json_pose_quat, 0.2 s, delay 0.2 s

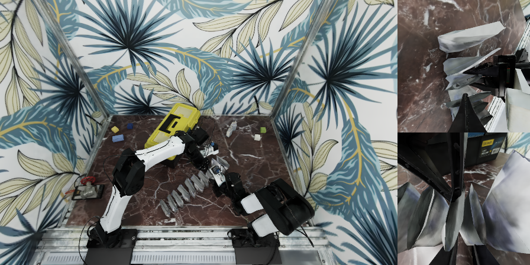R 259 -134 38, 67 53 -52, 62 -78 0, 21. L 282 -100 96, -18 -46 -87, -76 -50 42, 0. Camera -118 -58 894, 62 -1 -78, -1 -100 0
{"right": {"position": [0.259, -0.134, 0.038], "rotation": [0.161, -0.824, -0.288, -0.461], "gripper": 0.021}, "left": {"position": [0.282, -0.100, 0.096], "rotation": [0.255, 0.865, -0.432, 0.022], "gripper": 0.000}}

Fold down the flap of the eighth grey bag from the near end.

{"right": {"position": [0.258, -0.135, 0.038], "rotation": [0.160, -0.823, -0.288, -0.463], "gripper": 0.033}, "left": {"position": [0.273, -0.097, 0.114], "rotation": [0.258, 0.865, -0.428, 0.036]}}
